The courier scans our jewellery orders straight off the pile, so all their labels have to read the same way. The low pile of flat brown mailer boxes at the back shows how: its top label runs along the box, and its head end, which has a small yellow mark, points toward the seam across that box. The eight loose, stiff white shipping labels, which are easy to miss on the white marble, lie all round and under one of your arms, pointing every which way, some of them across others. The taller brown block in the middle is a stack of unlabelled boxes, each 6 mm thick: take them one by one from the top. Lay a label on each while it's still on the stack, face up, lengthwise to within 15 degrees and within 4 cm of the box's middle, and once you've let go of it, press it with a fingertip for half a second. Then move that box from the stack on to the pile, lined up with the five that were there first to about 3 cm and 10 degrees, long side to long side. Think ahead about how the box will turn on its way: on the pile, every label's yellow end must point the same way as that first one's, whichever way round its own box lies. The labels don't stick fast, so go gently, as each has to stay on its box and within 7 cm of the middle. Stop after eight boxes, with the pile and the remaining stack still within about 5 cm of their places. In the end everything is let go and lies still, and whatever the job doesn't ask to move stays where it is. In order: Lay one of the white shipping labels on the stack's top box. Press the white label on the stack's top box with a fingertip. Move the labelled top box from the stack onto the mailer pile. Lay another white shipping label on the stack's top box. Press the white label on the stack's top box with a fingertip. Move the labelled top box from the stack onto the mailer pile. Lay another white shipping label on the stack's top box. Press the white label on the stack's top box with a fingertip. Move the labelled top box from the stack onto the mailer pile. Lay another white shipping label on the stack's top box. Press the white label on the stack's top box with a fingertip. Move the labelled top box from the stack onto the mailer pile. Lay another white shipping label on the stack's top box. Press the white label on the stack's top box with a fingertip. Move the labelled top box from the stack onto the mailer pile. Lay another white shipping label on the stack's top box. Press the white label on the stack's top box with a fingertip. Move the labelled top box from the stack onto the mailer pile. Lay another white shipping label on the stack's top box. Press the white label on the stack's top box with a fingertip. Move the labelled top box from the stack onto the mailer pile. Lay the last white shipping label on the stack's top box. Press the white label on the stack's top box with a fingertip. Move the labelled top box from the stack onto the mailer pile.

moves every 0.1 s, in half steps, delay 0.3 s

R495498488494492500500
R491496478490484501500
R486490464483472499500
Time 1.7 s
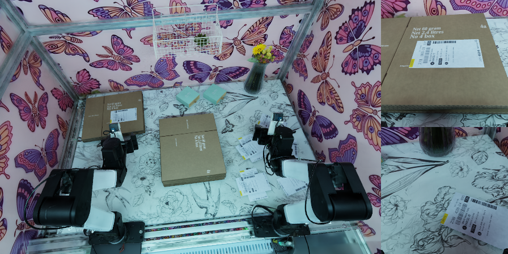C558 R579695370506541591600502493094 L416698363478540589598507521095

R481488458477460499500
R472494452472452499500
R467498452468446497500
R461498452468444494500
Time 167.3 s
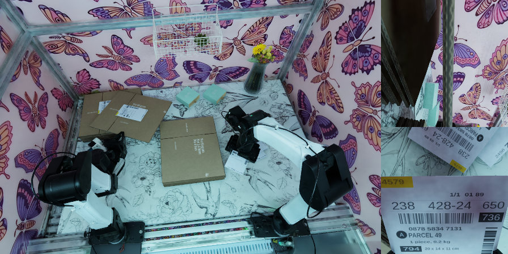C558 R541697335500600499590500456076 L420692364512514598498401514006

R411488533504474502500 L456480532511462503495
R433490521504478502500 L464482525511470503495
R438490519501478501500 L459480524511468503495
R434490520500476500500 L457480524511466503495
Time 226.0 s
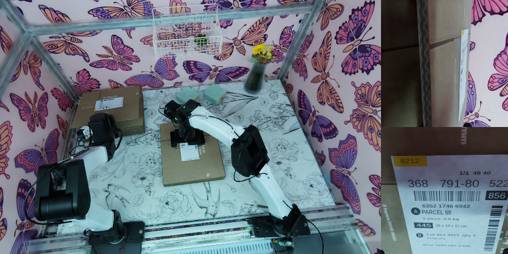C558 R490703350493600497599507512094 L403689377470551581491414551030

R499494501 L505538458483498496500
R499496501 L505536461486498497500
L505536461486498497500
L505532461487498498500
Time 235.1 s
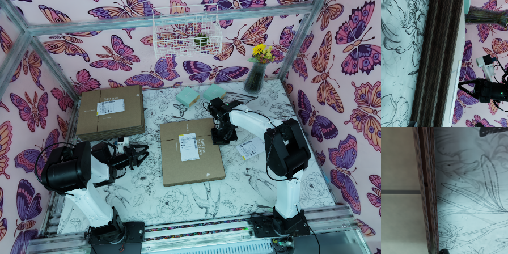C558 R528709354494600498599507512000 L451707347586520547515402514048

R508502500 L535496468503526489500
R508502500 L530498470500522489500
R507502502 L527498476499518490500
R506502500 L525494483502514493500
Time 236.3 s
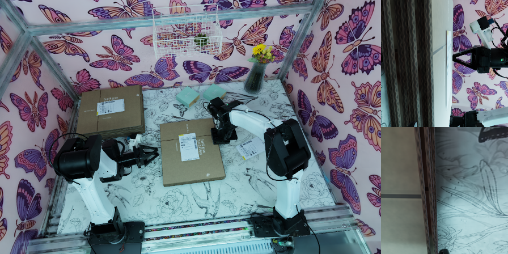C558 R528709355494600498599506513000 L460706344594512532512401502048

L505498485496504496500
L505498490
L503496494
hold
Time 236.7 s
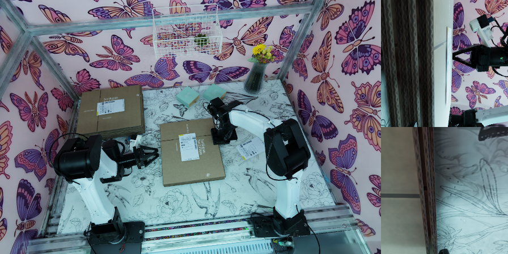C558 R529709355495600498599506513000 L461706342595511530510401505048

hold
hold
hold
hold
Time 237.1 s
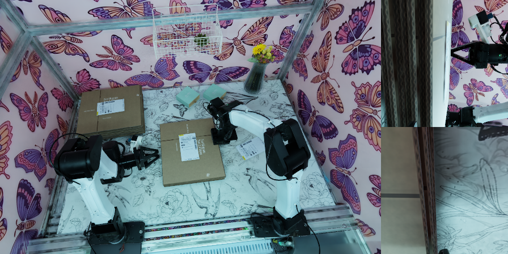C558 R529709355495600498599506513000 L461706342595510529509401504048

hold
hold
hold
hold
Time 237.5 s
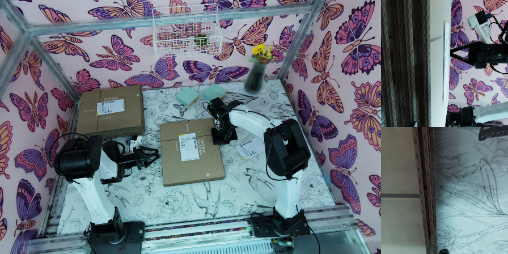C558 R529709355495600498599506513000 L461706342595510529509401504048

R499496501
R499494501
R499494501
R498494504
R498494504
R497494506
R498496504
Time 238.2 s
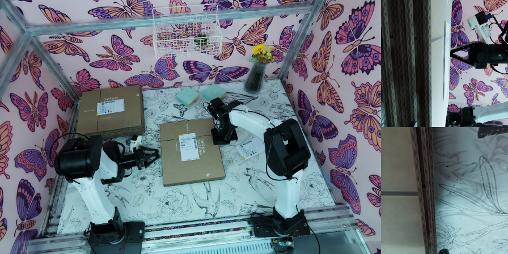C558 R529709354495600497599505513000 L461706342595510529509401504048

R497498503
R499498501
R500498500501500501540
R500500500501500501540
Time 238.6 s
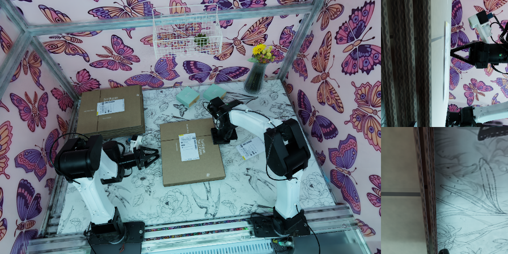C558 R529709355495600498599505513000 L461706342595510529509401504048

R500500500500500500540
R500500500501500501540
R499500499501500501532
R499500499501500501512
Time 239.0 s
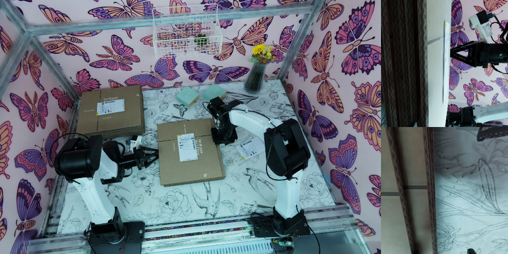C558 R529709355495600498599505513047 L461706342595510529509401504048

hold
hold
hold
hold
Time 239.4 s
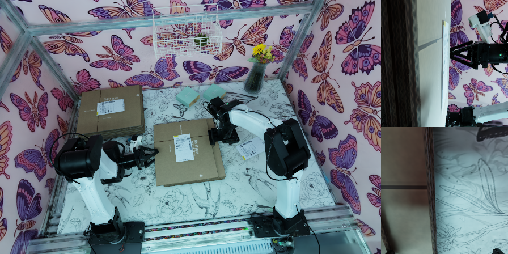C558 R529709355495600498599505513078 L461706342595510529509401504048

hold
R500496500
R500494500
R500494500
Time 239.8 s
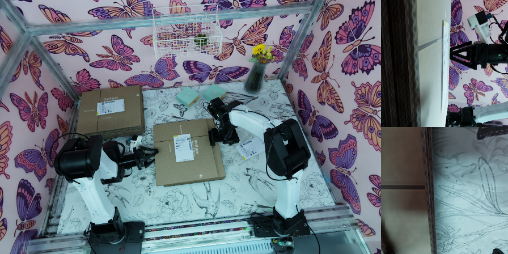C558 R529710354495600498599505513078 L461706342595510529509401504048

R500494500
R499494501
R499496501
R501496501
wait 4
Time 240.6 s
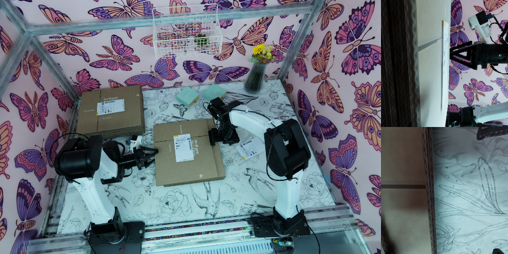C558 R529709354495600498599505513078 L461706342595510529509401504048

hold
R503490500 L497500500
R506480500 L494498500500500497500
R510468502500492500500 L493498498500500494460
R514458503500482500500 L492496497502502493460
R518454505501466499500 L493492495503502494472
R522454504501454499500 L494486497504502496493
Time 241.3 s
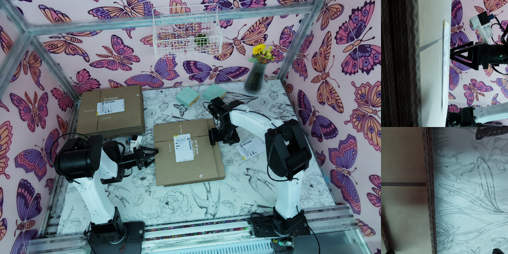C558 R529708354495600498599505513078 L461706342595510530509401505028

R530462500500446497516 L496490496499500496494
R535468500499442499516 L496494496497500497495
R538476500499440499509 L496496496497500497495
R540480502500438497500 L496498496
